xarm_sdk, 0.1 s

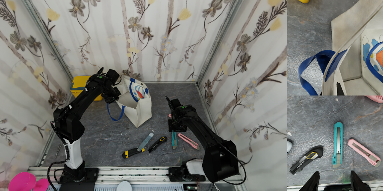R 224 -255 121, 7 -5 -100, -4 -100 4, 51. L 398 123 199, 22 -12 -97, 50 -84 22, 12. Camera -126 -51 892, 63 -1 -78, -1 -100 1
right.set_servo_cartesian([224.3, -254.6, 120.8, 177.6, -4.3, -1.8])
right.set_gripper_position(434)
left.set_servo_cartesian([398.0, 122.8, 198.9, 167.0, -7.2, 32.3])
left.set_gripper_position(107)

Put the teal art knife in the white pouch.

right.set_servo_cartesian([223.4, -261.1, 88.3, 179.5, -1.5, -1.4])
right.set_gripper_position(424)
left.set_servo_cartesian([398.8, 125.8, 209.7, 165.3, -9.0, 33.0])
left.set_gripper_position(0)
